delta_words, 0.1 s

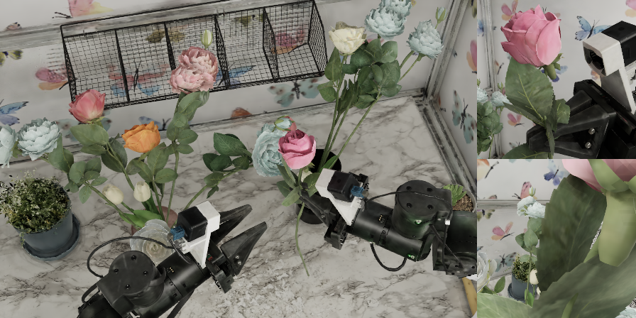R 90 883 573, -88 4 48, 45 -26 85, 4. L 15 855 502, 79 -19 59, 59 -2 -81, 33. Camera 1460, 0 81 58, 100 0 0

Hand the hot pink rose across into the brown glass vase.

R left 5 up 4 near 6 tipleft 2 close 2 L close 1
